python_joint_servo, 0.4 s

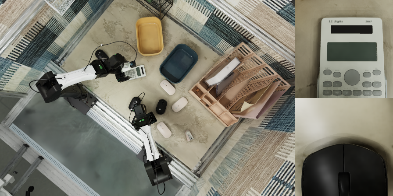R joints 59 85 45 -50 1 -7, 118 -115 32, 0 -1 -100, 91 -42 0, 88. L joints -21 79 44 -23 10 16, 299 158 81, 41 -34 -85, -64 -77 0, 93. Camera 202 -97 1187, 3 5 -100, 62 -79 -2
right.servo_j([1.031, 1.486, 0.785, -0.874, 0.009, -0.115])
right.gripper.move(0.088)
left.servo_j([-0.371, 1.384, 0.762, -0.400, 0.168, 0.284])
left.gripper.move(0.093)

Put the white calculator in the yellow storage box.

right.servo_j([1.019, 1.542, 0.747, -0.780, 0.004, -0.123])
right.gripper.move(0.069)
